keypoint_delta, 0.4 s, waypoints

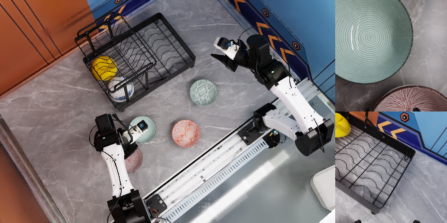R 178 1150 574, -73 46 51, 45 -24 86, 39. L -146 1313 259, 28 94 20, 63 -2 -78, 35. Camera 1426, 0 96 28, 100 0 0

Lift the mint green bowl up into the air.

R500500500498501496502499504 L567491500459514526452487533
